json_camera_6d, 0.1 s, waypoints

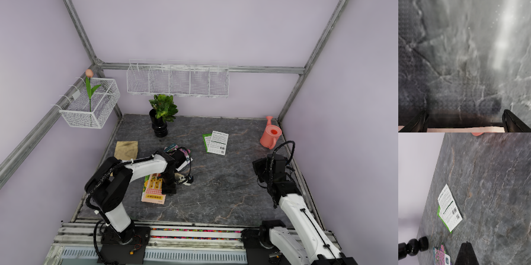R 277 148 814, -6 -22 97, 36 91 22, 0. L -146 281 869, -3 67 74, 3 74 -67, 75. Camera 867, 2 -65 -76
{"right": {"position": [0.277, 0.148, 0.814], "rotation": [0.930, -0.365, -0.028, 0.362, 0.905, 0.222], "gripper": 0.000}, "left": {"position": [-0.146, 0.281, 0.869], "rotation": [0.999, -0.001, 0.046, 0.032, 0.743, -0.668], "gripper": 0.075}}

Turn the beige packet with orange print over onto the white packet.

{"right": {"position": [0.277, 0.148, 0.815], "rotation": [0.930, -0.368, -0.023, 0.364, 0.905, 0.221], "gripper": 0.000}, "left": {"position": [-0.165, 0.271, 0.876], "rotation": [0.999, 0.006, 0.046, 0.026, 0.755, -0.655], "gripper": 0.076}}
